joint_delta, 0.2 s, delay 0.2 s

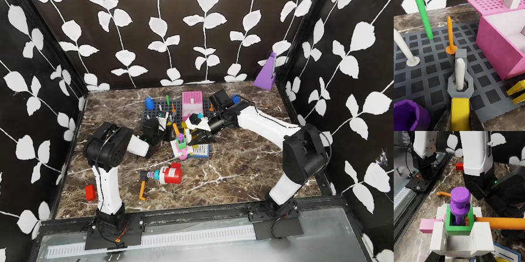R joints 28 93 70 -38 -60 -58, 243 4 209, -22 87 -43, 97 25 0, 31. L joints -23 118 45 44 1 -1, 442 108 23, 79 -37 -49, -40 -92 3, 18. Camera -160 3 880, 55 -4 -84, -9 -100 -1

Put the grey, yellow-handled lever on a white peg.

R498485493495523479469 L498500500502494496515
